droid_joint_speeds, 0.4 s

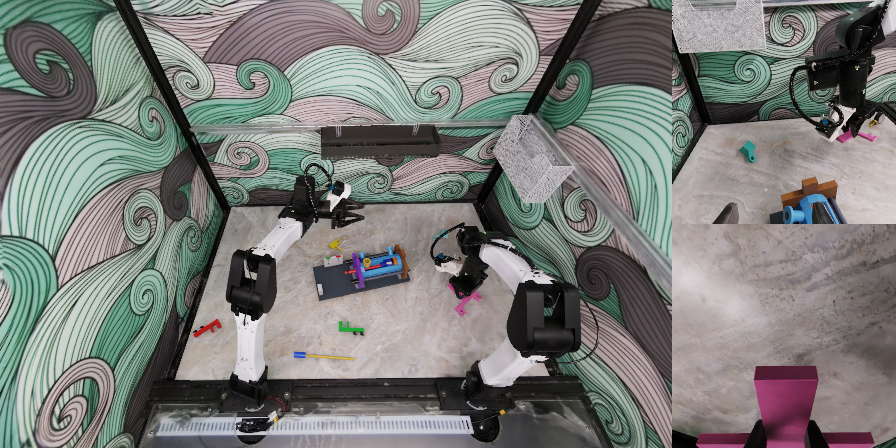R joints -2 97 69 -70 3 -39, 266 -324 87, -12 -5 -99, 60 -80 -3, 21. L joints -17 122 101 4 75 20, 450 -4 281, -4 -100 -7, -100 5 -5, 42. Camera -114 61 905, 64 1 -77, -1 -100 -2

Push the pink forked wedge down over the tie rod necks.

[0.08, 0.03, 0.37, -0.14, -0.34, -0.18, 1.00, 0.00, 0.00, -0.01, 0.01, 0.00, 0.00, 0.56]
